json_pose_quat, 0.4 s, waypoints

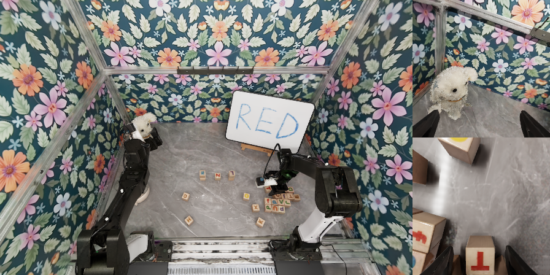R 266 -253 31, -6 32 -95, 99 17 -1, 58. L 406 330 300, 98 14 -13, 17 -94 28, 93. Camera -122 63 907, 64 0 -77, -1 -100 0
{"right": {"position": [0.266, -0.253, 0.031], "rotation": [0.128, -0.636, -0.754, -0.103], "gripper": 0.058}, "left": {"position": [0.406, 0.330, 0.300], "rotation": [0.048, 0.735, 0.160, 0.657], "gripper": 0.093}}

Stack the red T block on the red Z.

{"right": {"position": [0.268, -0.254, 0.031], "gripper": 0.016}, "left": {"position": [0.406, 0.331, 0.301]}}
